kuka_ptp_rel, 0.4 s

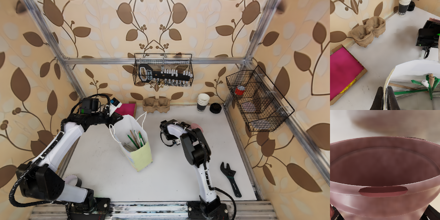R joints 30 127 91 -66 69 -74, 408 -251 99, 39 -85 -36, 91 40 4, 90. L joints -7 83 78 -40 30 26, 382 177 262, 55 -57 -61, -71 -70 1, 4. Camera -122 -94 898, 67 3 -74, 4 -100 0

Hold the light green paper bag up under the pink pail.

R: PTP_REL {A1 0.03, A2 0.71, A3 -0.22, A4 0.73, A5 0.20, A6 -0.13}
R: GRIP(84.9)
L: PTP_REL {A1 0.00, A2 0.00, A3 -0.08, A4 0.13, A5 0.00, A6 0.00}
L: GRIP(0.0)
